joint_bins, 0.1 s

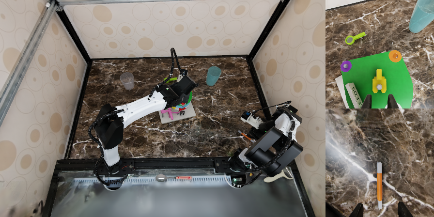R joints -46 71 41 -60 -15 -93, 153 -405 71, 19 18 -97, 72 -70 1, 46. L joints -53 105 88 -36 -24 -27, 334 -40 191, 66 -20 -72, -31 -95 -2, 20. Camera -150 43 923, 47 1 -88, -2 -100 -2

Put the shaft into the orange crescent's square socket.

129 129 127 130 128 129 123 128 128 128 128 128 128 57
